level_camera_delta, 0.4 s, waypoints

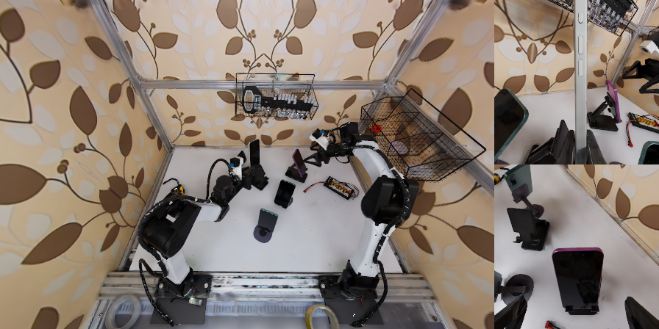R 296 604 561, -68 62 39, 52 4 85, 91. L 17 607 476, 60 1 80, 76 -30 -57, 8. Camera 798, 0 77 64, 100 0 0

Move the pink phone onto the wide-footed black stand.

R472532516503496499501 L500500500500500500492
